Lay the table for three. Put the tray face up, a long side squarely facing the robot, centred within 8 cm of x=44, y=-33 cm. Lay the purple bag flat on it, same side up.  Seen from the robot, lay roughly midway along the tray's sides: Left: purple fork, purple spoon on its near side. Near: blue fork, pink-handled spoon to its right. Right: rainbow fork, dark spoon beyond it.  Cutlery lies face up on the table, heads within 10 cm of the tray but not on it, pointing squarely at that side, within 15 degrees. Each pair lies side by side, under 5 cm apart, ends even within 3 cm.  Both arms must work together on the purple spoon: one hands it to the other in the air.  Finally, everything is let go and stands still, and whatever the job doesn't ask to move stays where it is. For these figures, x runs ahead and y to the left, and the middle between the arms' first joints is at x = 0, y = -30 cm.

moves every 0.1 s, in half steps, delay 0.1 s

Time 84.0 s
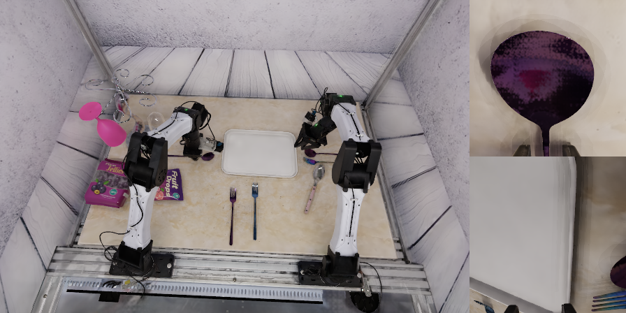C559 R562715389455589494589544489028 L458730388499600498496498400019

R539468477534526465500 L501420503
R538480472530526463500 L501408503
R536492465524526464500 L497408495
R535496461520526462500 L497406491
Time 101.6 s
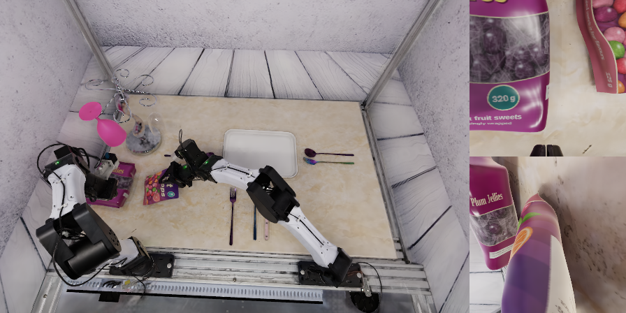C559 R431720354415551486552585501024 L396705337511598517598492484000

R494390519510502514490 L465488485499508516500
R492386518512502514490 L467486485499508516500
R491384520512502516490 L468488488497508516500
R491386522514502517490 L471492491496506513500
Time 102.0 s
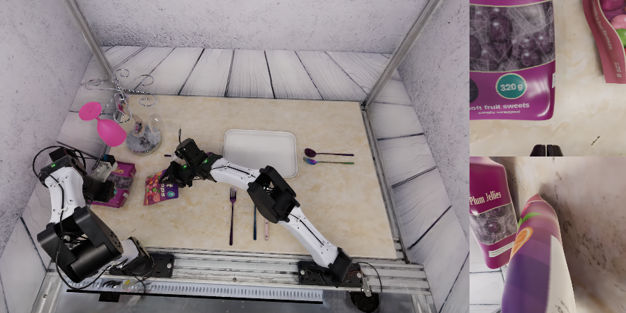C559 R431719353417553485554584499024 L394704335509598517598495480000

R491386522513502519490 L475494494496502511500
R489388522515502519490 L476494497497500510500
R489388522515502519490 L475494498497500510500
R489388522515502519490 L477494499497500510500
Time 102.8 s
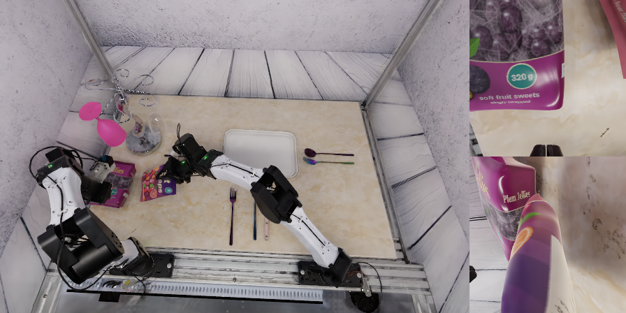C559 R430709354414550487550586502024 L392703333505599516598498478000

R498488506 L494500505
R499518504 L497502503
R501528503 L499502504
R501526503
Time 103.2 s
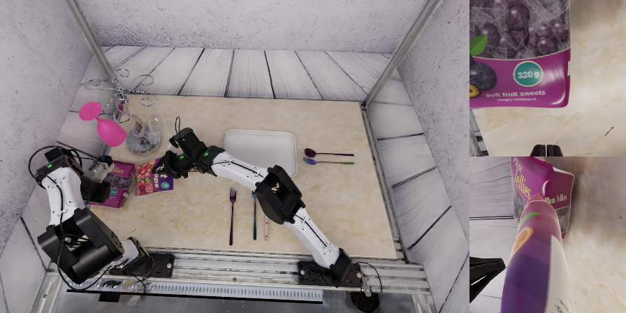C559 R429701355412546489546589506024 L391703333504599516598500478000

R502526501
R502526501
R502526501
R503526499495500496490
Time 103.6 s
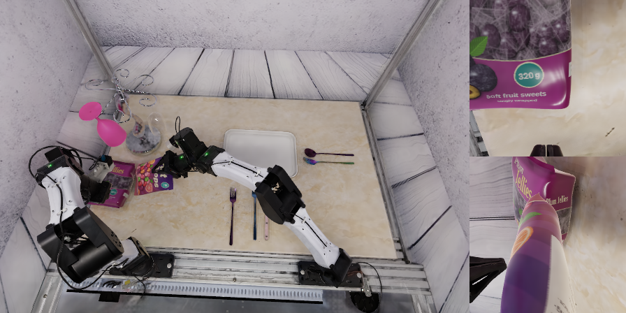C559 R429701355412546490545589506024 L391703334504599516598500478000

R503526499495500494490
R503524499495500494490
R503518499
R503508499
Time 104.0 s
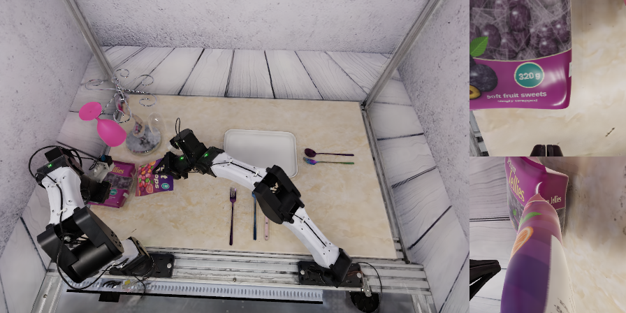C559 R429704355412547489547588505024 L390703334504599516598500478000

hold
R503496499
R502496501
R500494500
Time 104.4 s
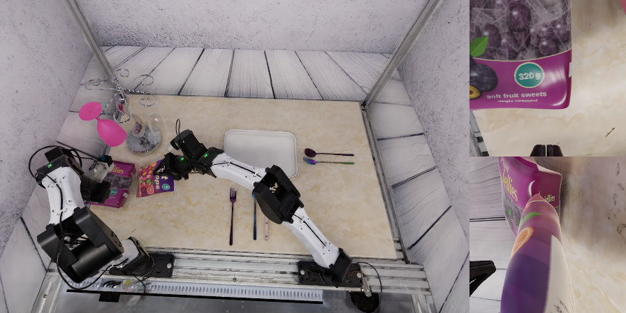C559 R429705355413548489548588504024 L390703334504599516598500478000

R500494500
R499492502
R499492502
R499492502
R525492512
R552492523501502503490
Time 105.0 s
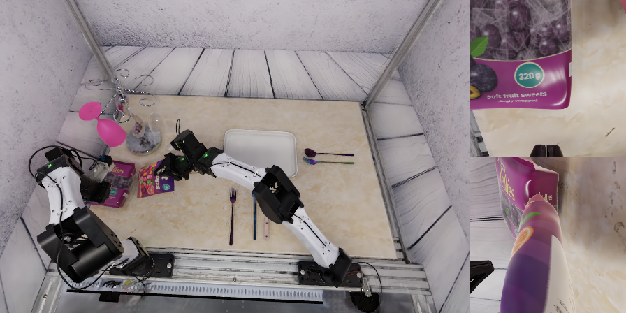C559 R430706355413548489548588504024 L390703334504599516598500478000

R576492530
R584474533505502506490
R578444533511500512490
R569430526514496517490
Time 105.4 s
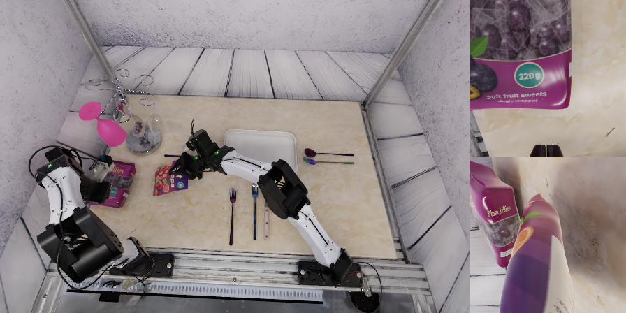C559 R443713361416553490554584496024 L390703334504599516598500478000

R565432519514494517490
R568444517512494514490
R572456517511494512490
R574460517510494509490
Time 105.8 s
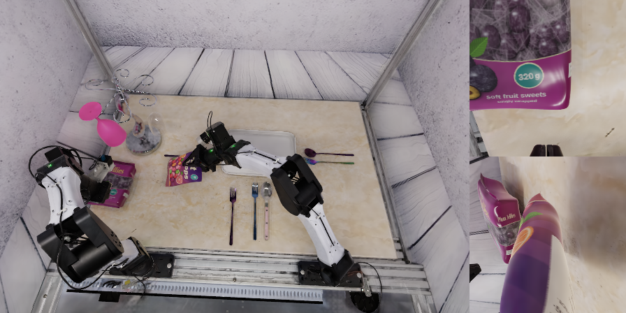C559 R455709367414551494551586497024 L391703334504599516598500478000

R576460518510494509490
R575458515510494509490
R579462510506494508490
R577466508505494506490
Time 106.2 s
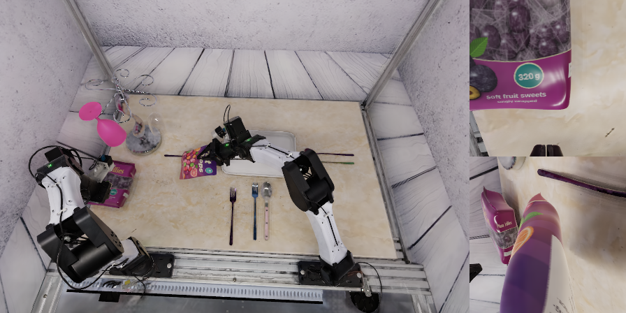C559 R468708374413549497549587497024 L391703334504599516598500478000

R578470506505494506490
R578472506505494506490
R578472504503494505490
R578472504503492505490
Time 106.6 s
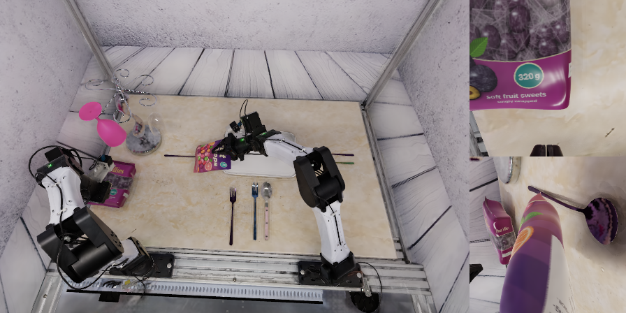C559 R481707380413549500549587497024 L391703334504599516598500478000

R577472501503492505490
R577472501502492507490
R575468503502492507490
R572464504502492507490
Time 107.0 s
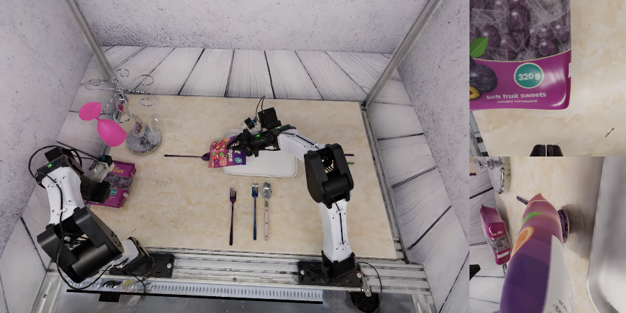C559 R495708385413550502550587495024 L391703334504599516598500478000

R571462508504492508490
R568464509504492508490
R571474508501492509490
R572486506498494508490
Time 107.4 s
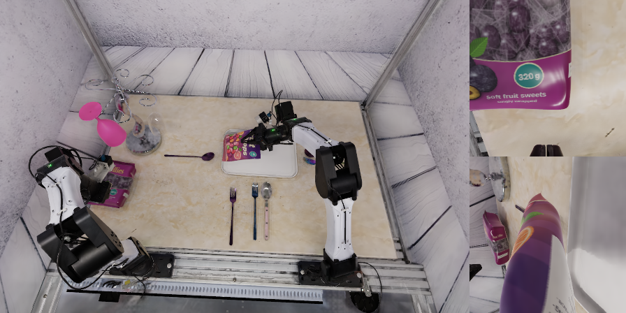C559 R508705391413549505549587497024 L391703334504599516598500478000

R570502503494494506490
R569516501490494505490
R541516490489492507490
R531520487489492507490
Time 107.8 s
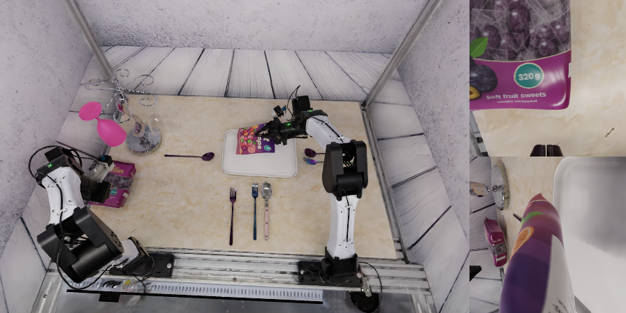C559 R522704396413549508549587498024 L391703334504599516598500478000

R526520485491492510490
R524520491493492510490
R512514487493492510490
R507518485493494510490
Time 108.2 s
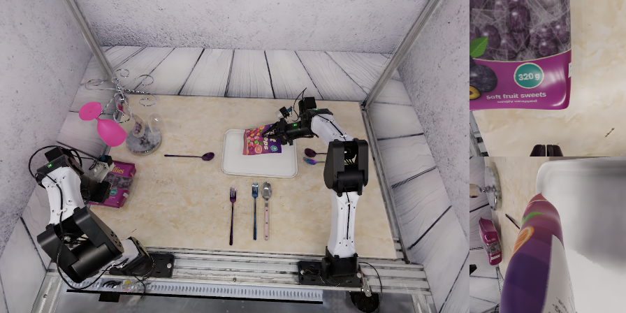C559 R527707398414550507550587498024 L391703334504599516598500478000

R496518480493494510490
R490520480493494510490
R488524479491494510490
R488530477491494510490
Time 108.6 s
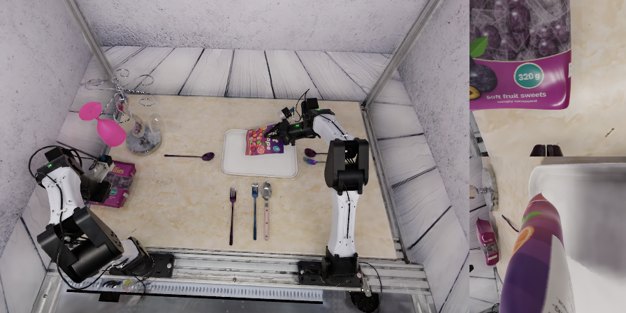C559 R529709399414550508550587499024 L391703334504599516598500478000

R488532477489494509490
R488532477491494510490
R488530477491494510490
R489524476491496510490
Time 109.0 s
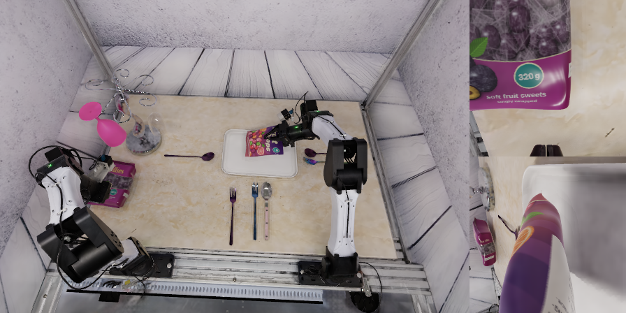C559 R529712399414550507550587499024 L391703334504599516598500478000

R489518476491496510490
R489514476489496509490
R490508478491496510490
R488506477491496510490
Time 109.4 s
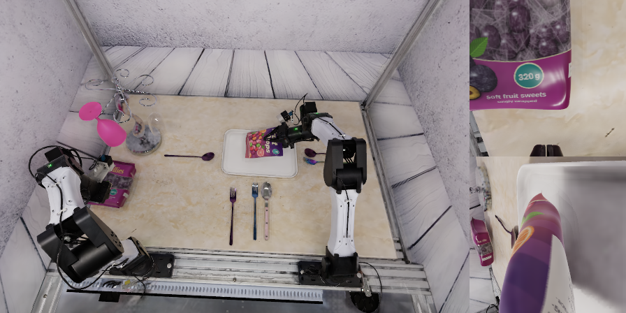C559 R529714398414550507550587499024 L391703334504599516598500478000

R488506477491496510490
R490506480491496510490
R494504486492496506490
R497502491494498505490
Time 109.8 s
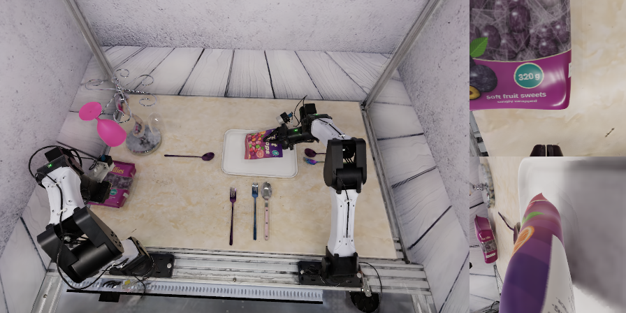C559 R529714397412547505547588498024 L391703334504599516598500478000

R498502493
hold
hold
hold
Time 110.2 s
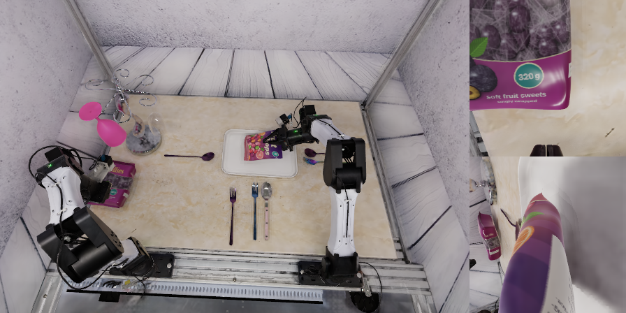C559 R528715396411546504546589496024 L391703334504599516598500478000

hold
hold
R501512503 L528504498497500501514
R502524501 L558508497497498501506
R496526501500500494517 L582510494496496501505
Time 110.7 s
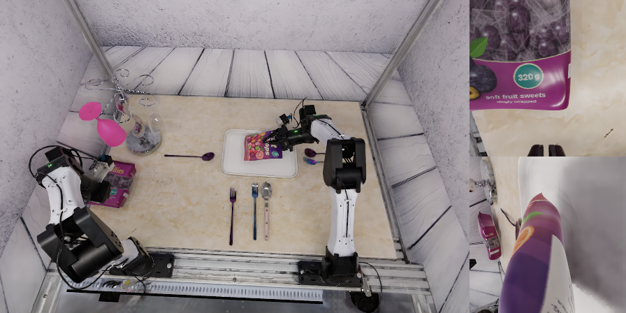C559 R528715396411546504546589496024 L392703334504599516598499479006

R489528501500500487517 L588514488495492503500
R491526503500500473535 L582514486494488505505
R488526505498500460521 L579518483492486504500
R510524503498502453513 L576518484492484506500
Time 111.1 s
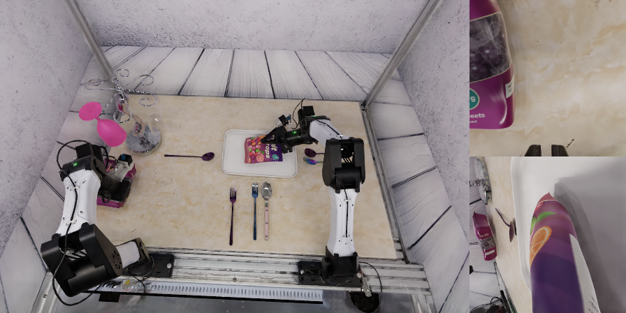C559 R527717395413549503549587496054 L408704335505599515597498476006

R532518506498504453500 L574518484492482506500
R558520504496504459500 L574520484492480506500
R568514503499504464500 L572520485494480506500
R577510503501502471500 L571518487494480506507
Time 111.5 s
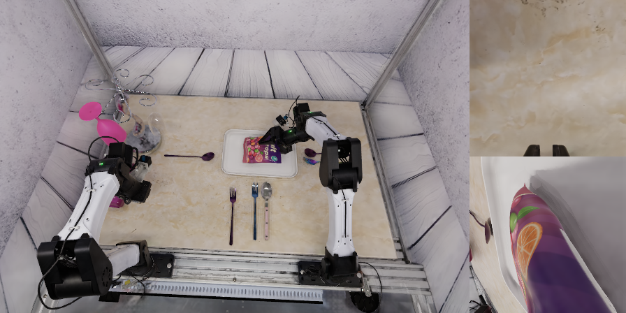C559 R528719395422562501562578496062 L423706334505599511597498477007

R580512500502502475500 L570518491496480507507
R570480499501502484500 L568520492496478507506
R557452499502500488500 L568520496498480508500
R553434492504500489495 L569518501498480508500
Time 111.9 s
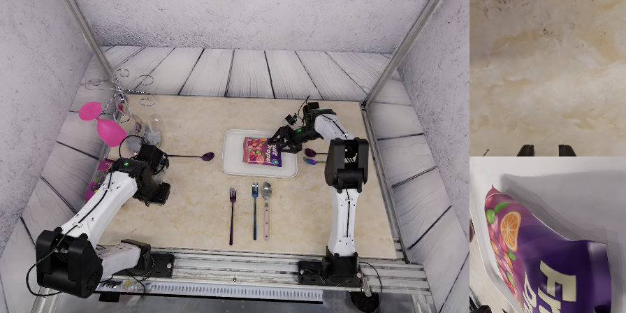C559 R538718395426567502567574494062 L437708332505600507598497480015

R555428480504500487495 L572516506500480506500
R564442457503504478495 L574510511503480505505
R570450445503506471500 L575508513506482506505
R576468434505508464500 L577508514507482504506
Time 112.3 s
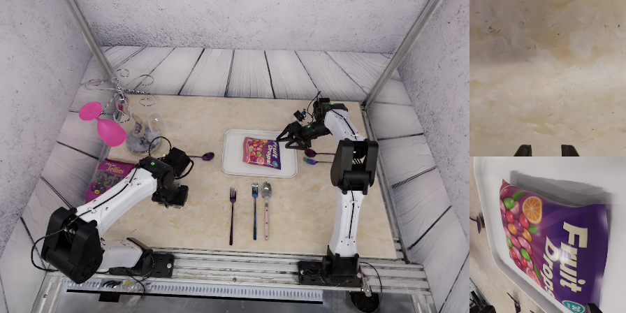C559 R545711392427568503568573494056 L450710330503600502599498483019

R578486432504508459500 L577508514505484504500
R579502435505508458500 L577510514505484504500
R581508442508508456500 L578508512505486504500
R581510442508510454500 L579510510503486503505
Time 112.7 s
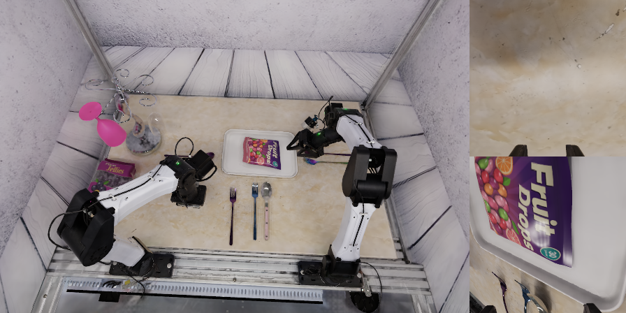C559 R554708380436577505576564490056 L464712331502600501599499487023

R583508444511510453500 L579510508503486503505
R585506445511510453500 L579512508503488505505
R586506446511510453500 L582512507501488504500
R586510446509508452500 L580516504501490503500
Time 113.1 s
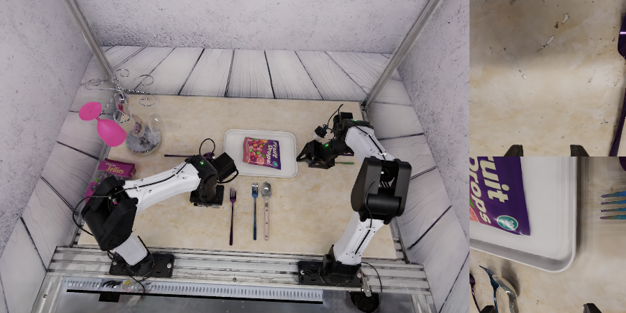C559 R563709369449586508585552488056 L479714331501600500600499491029

R587510444507508452500 L577522501499490504500
R587510444506508454500 L568534498499490504505
R584508447506508456500 L559540500499492504505
R571506462504506461500 L538536499501492504500
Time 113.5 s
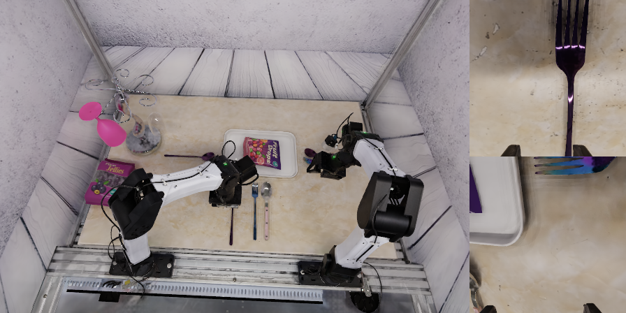C559 R573711359463592511591538486056 L492717331500600499600500494033

R550502480503504470500 L520538502501494503500
R535500494503502476500 L510538503
R528500496504502482500 L503540503
R526498498503502484500 L497542501
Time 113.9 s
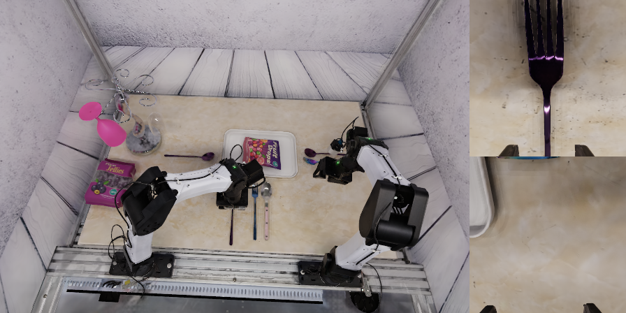C559 R577711356471595513594531485055 L497722332501600498600499497034

R524496497503502484500 L492542498
R524496497503504484500 L490538497
R520496496502504486500 L489534496
R516498497501502492500 L489534496503502505500
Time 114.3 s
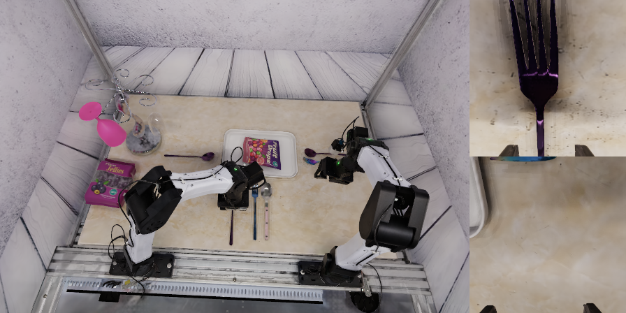C559 R579711356475596514595527486055 L497726332501600498600498498034

R509502499 L487532494503502505500
R504504499 L487532494502502507500
L487530496502502507500
L487526496502502507500
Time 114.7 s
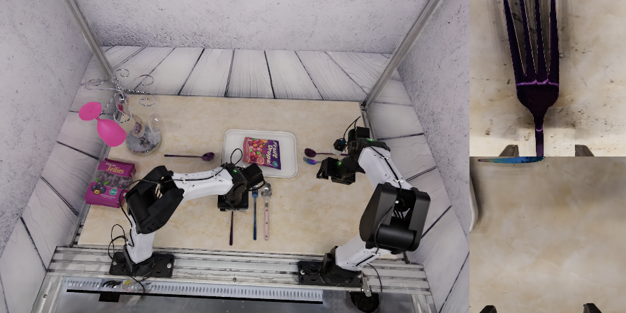C559 R581711356478597514596524485055 L498728332502600499600498497034

L485522495502502507500
L485518495502502507500
L485518495499502508500
L483518495499502508500
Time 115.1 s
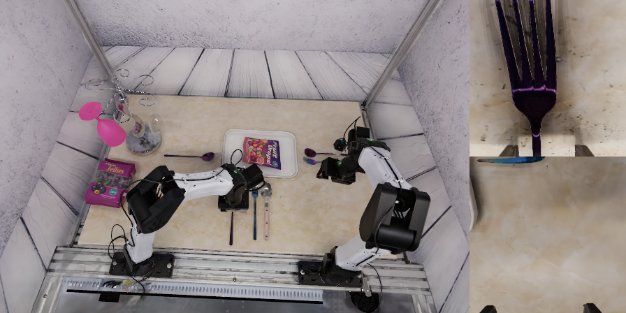C559 R581711356478597514596524485055 L498729332503600499600497497034

L483518493499502508500
L485514495502502507500
L490510497
L496504501
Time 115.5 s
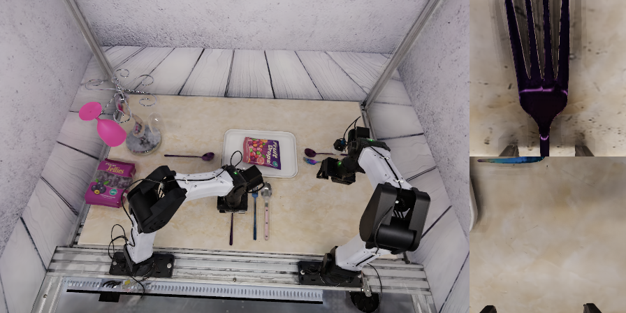C559 R581711356478597514596524485055 L496730331500600498600499497034

L496504501
L496504501
L496504501
L496504501
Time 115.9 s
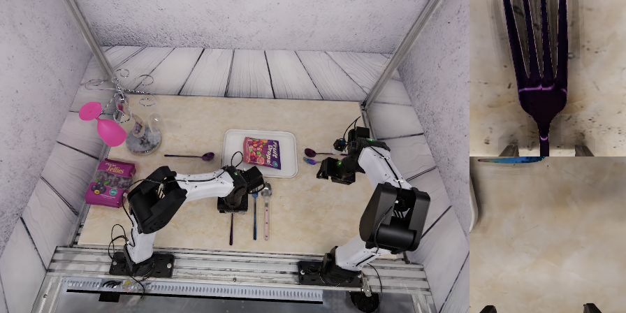C559 R580711356478596514596524485055 L496730331500600499600500496034

L496504501
L496504501
L496504501
L496504501499498502466
L496504501499498502466
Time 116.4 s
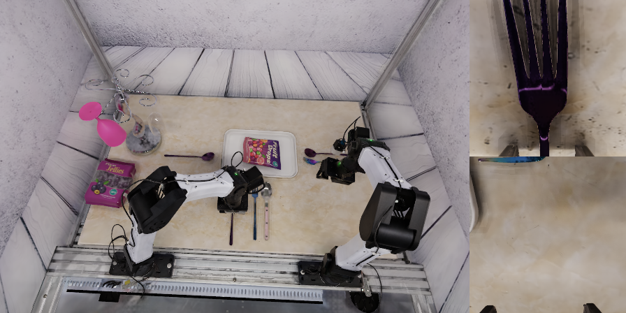C559 R580711356477596514596525485055 L496730331499600500600501496024

L500504500498498499486
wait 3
L500484500
L500462500
L501440498
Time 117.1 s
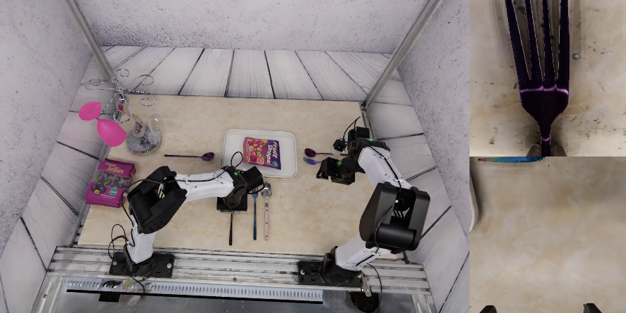C559 R580711356477596514596525485055 L496730331499600500600501496004

L503416499
L505398512501506496497
L498388520502512492496
L481404540502526492497
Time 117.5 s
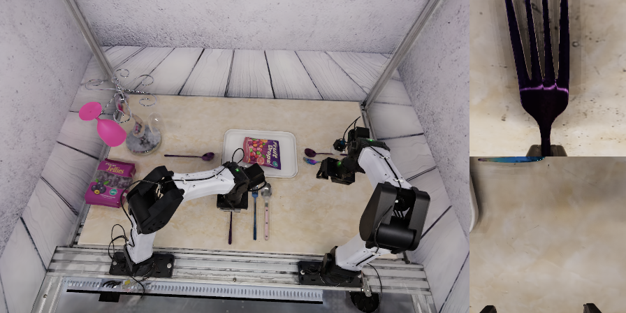C559 R580711356477596514596525485055 L496724331496600498600504495004

L462426559502540494496
L454448573499548496497
L455458576501556496497
L462464574501562496496
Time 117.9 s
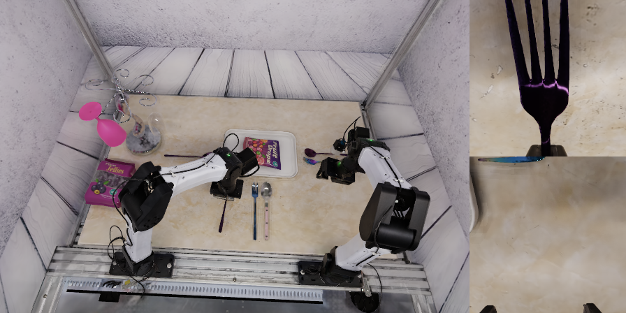C559 R580711356477596514596525485055 L490717340497600498598502481004

L464472575501564496496
L463480576501566498496
L461484578501566498496
L461484578501566498497
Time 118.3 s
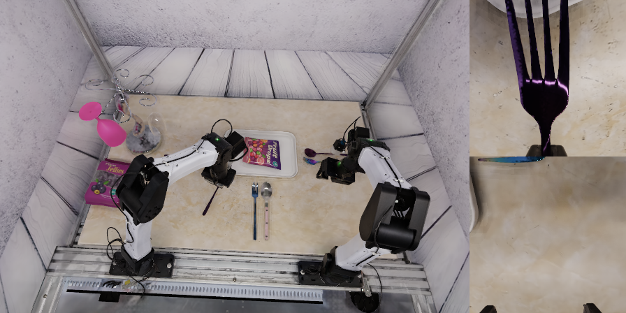C559 R580711356477596514596525485055 L483716352498600499589501455004

L461482578501566496496
L460482580501564496496
L460482580501564496496
L460482580501564496496
